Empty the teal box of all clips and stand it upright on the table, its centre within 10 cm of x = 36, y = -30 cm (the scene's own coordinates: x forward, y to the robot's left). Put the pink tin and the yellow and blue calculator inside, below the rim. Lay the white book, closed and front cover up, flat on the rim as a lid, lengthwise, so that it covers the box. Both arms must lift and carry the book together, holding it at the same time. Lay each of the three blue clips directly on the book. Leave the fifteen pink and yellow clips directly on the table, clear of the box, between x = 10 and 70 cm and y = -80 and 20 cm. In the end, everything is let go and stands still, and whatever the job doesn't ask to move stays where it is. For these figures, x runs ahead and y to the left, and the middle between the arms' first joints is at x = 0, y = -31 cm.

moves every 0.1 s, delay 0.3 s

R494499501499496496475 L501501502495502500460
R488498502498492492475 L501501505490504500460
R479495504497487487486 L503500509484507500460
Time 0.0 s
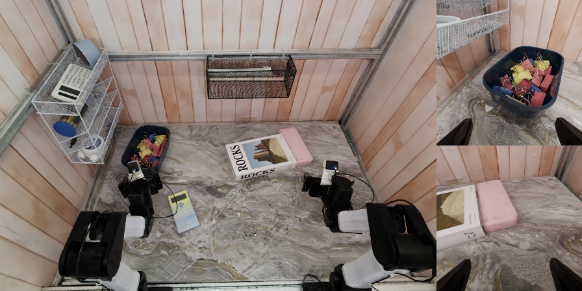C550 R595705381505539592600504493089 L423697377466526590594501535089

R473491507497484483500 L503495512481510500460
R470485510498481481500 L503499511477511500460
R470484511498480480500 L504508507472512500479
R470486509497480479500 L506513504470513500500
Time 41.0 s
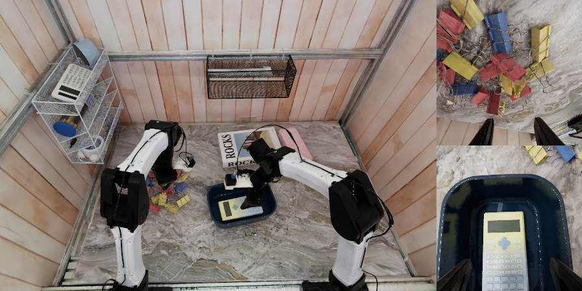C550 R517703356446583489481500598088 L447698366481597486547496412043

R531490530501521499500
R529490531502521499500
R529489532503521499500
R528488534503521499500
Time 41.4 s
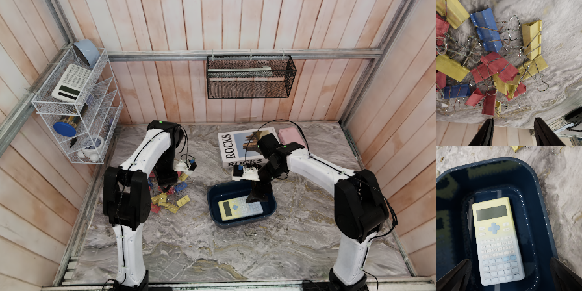C550 R525702363446584495498505600088 L448698364480596481544491411043

R529488535504521500500
R529488536504522500500
R530491536503522499500
R529491536503522499500
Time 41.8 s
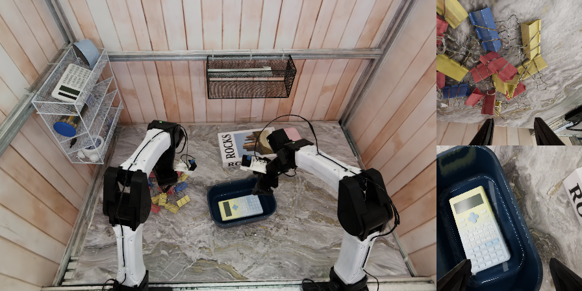C550 R533702371448585505518506598088 L448698364480596480544491411043

R529493537503522499500
R530498536502522499500
R531501535501522498500
R531502536500522498500
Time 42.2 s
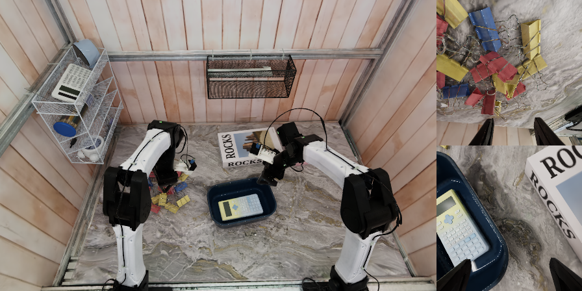C550 R540699380450585516538504593088 L448698364480596480544491411043

R531501536501522498500
R532500536501523498500
R533500535501523498500
R533500536501523498500
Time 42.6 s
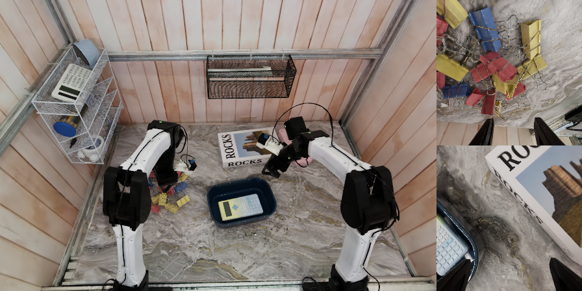C550 R548698390456586525555504583088 L448698364480596480544491411043

R533500536501523498500
R534501535501523498500
R534501534501523498500
R535501534501523498500
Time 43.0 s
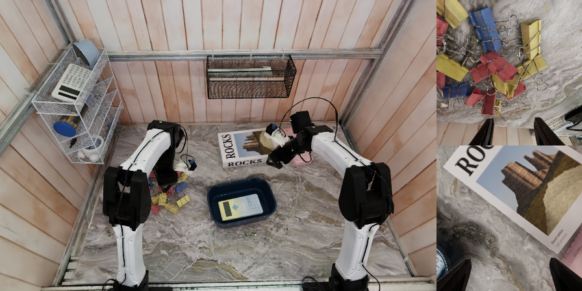C550 R554698398462587532569504572088 L448698364480596480544491411043

R536501533500523498500
R536502532500523498500
R537503530499523498500
R537504528498523498500
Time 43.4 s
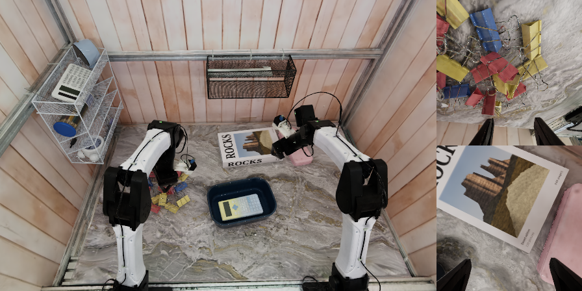C550 R562697408470587540582502557088 L448698364480596481544491411043

R536505526498522498500
R529506517498517498500
R527510511498513498500
R526511509498510498500
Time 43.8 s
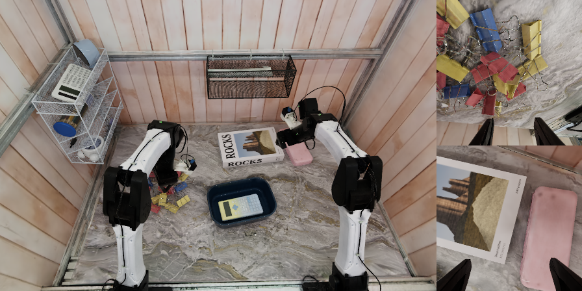C550 R570697419479587546592501540088 L448698364480596481544491411043

R525511511499508498500
R524511510499507498500
R522511507499505498500
R519509506500504498500
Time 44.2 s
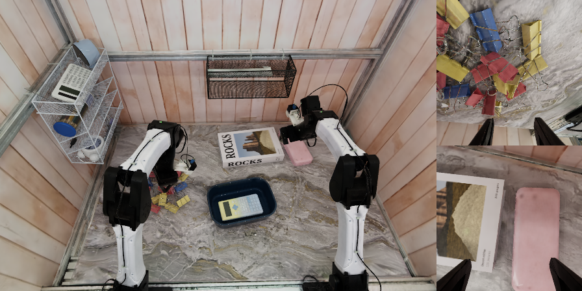C550 R576698424485587547596502527088 L448698364480596481544491411043

R518509506500503498500
R517508507501503498500
R517509507501502498500
R516508506
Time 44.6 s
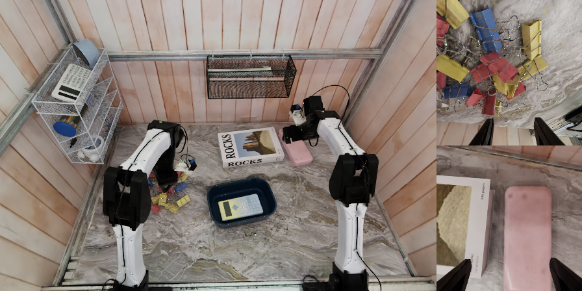C550 R579700425487588546597501524088 L448698364480596481544491411043

R514506506
R512504506
R510503506
R509502506
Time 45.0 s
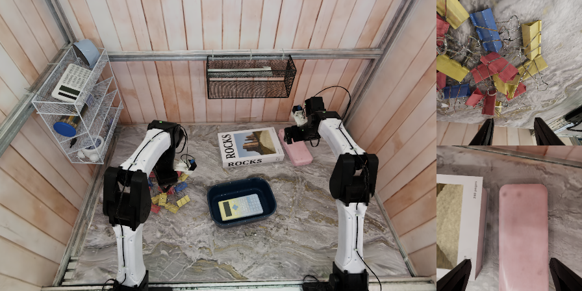C550 R581702426488588545597502523088 L448698364480596481544491411043

R509503506
R509502506
R507501505
R504499504
R501498502
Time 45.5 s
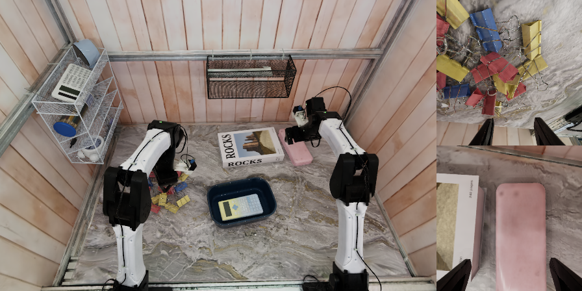C550 R583703426488588545597501523088 L448698364480596481544491411043

hold
hold
hold
hold
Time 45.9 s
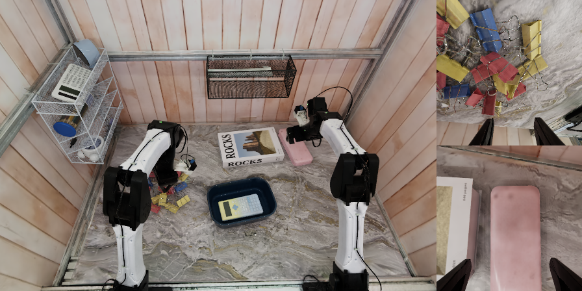C550 R584703427489588547598500522088 L448698364480596481544491411043

R497508501500500497500 L501506500498500500500
R496516502500500494500 L501512499496500500500
R496527504500500490500 L503523498493501500500
R493538503499499488500 L504531497491501500500
R494540502499499489500 L502533495492501500500
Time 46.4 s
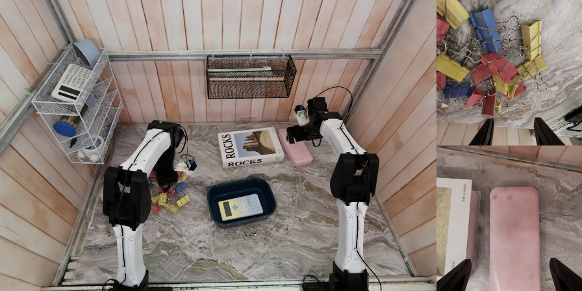C550 R585703428491587548598499522088 L448699364480596480544491411043

R497536502499499491500 L500533492493501501500
R503525503501500494500 L497526492496500500500
R506519503501501496500 L495522494
R508515501 L496517496500501500500
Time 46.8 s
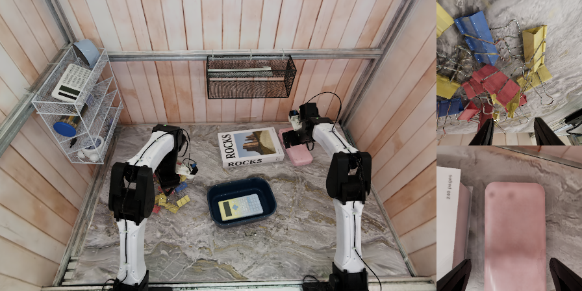C550 R584710429498588548597490522088 L448706364480595474544485412043

R511514500500501500500 L498514497500502501500
R509512500499501503500 L498508498
R508510501499501505500 L498504499
R505512500498500509500 L497503498
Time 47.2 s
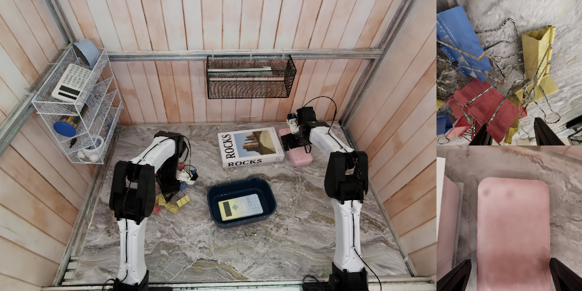C550 R584716431502587549596485522088 L448713362480594471544482412043

R500513501498500513500 L497502496
R497512501498500514500 L497502496498502501500
R496510501498500513500 L497502495498502501500
R495506500498500510488 L497501496
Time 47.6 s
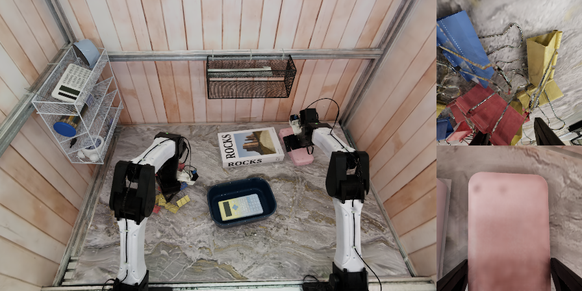C550 R587719431500587549597488522088 L448714362480594473544484412043

R494503500499500508488 L498501497
R495499498499500506489
R495496496499500505490
R496485495499500505490
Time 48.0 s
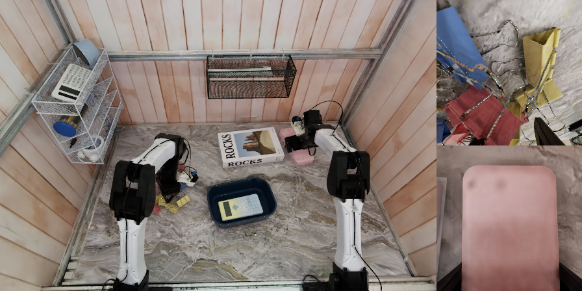C550 R587721431493588548598496522087 L448715361480594471543482412043

R496473494500500505490
R498465491500500504490
R501457490500500504490
R503452484501501503490
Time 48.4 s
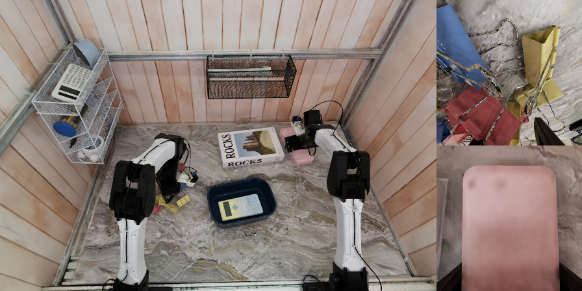C550 R587721431492588547598497522087 L448715361480594471543482411043

R504447482502500503490
R503451485504500502490
R502459483503500502490
R501470481
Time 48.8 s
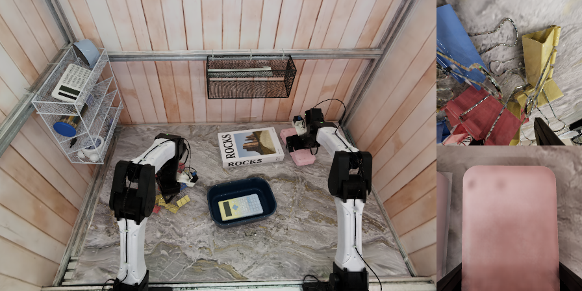C550 R588719429491589544598499522087 L448715361480594471543482411043

R501477479
R501476482
R501474487502499502490
R501473489503499502490
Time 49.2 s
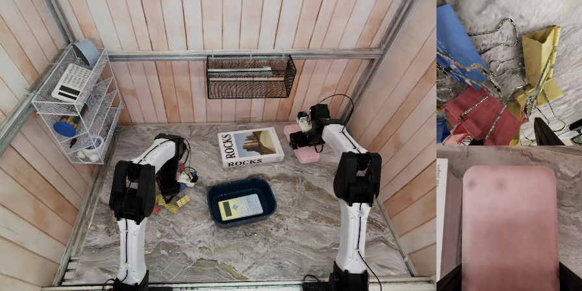C550 R589710425491588546598499521087 L448715361480594471543482411043

R500474488503499502490
R500475487502499502490
R500474488502499502490
R500474489503499502490
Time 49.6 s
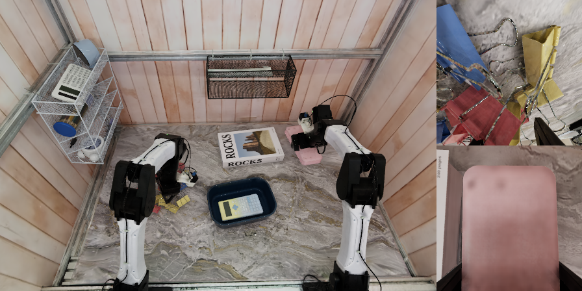C550 R590709422492589545598499521087 L448715361480594471543482411043

R500477489502499502490
R499479491502499502490
R498480493502499503490
R498481493502499503490
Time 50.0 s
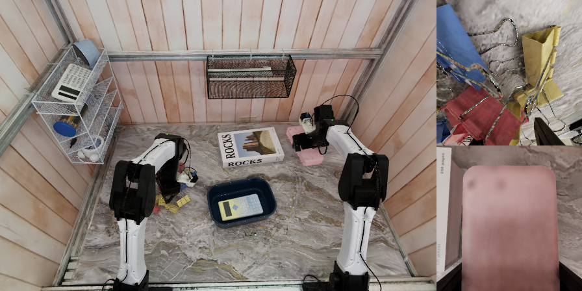C550 R591707420492589545598498521087 L448715361480594471543482411043

R498481493502499503490
R498481494502499502490
R498482495
R498487497
R499496498
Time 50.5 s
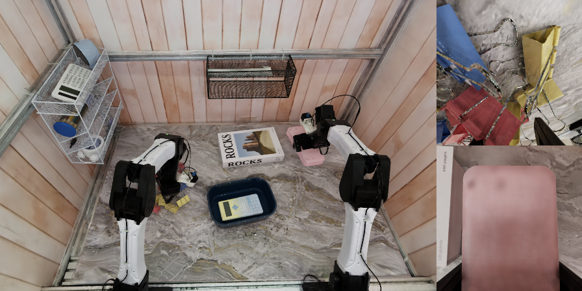C550 R591706419491589545598499521087 L448715361480594471543482411043

R499504498
R500507498
R500505499
R500503501
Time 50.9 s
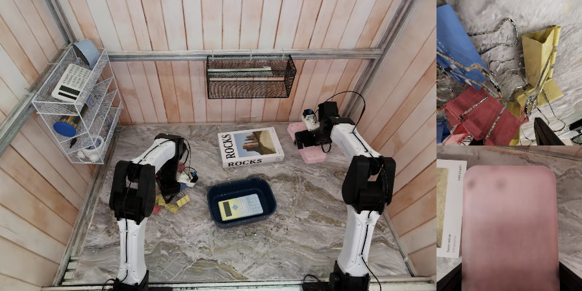C550 R590700419490587548598500522087 L448715361480594471543482411043

R500503501
R501503501
R501503501
R501503501
R501502501
R501502501
R501502501
R500502501
R500502501
R500502501
R500502501
R500502501
R500502501 L500499500500500500466
R500502501 L500499500500500500466
R500502501 L500500500500500500482
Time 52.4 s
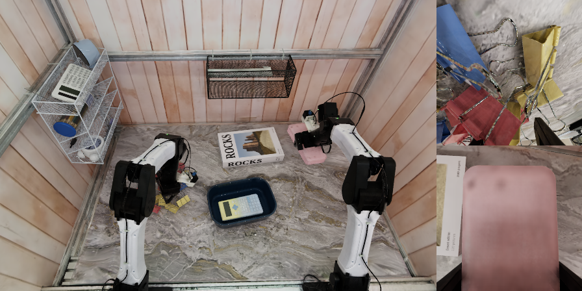C550 R590701418490588547598500522087 L448715361479594471543482411043

L501502503501500500489
L501502502501500500489
L501502502501500500489
R500498501 L496499500
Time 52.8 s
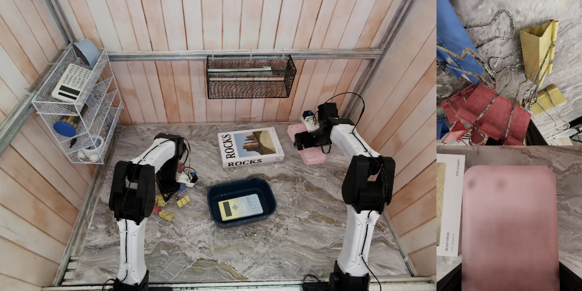C550 R590702418490588546598500522087 L447714361479593471543482411020

L491495497
R495498497501497500490 L486489493
R490498492501494500490 L481482490
R483497485501489500490 L480476490
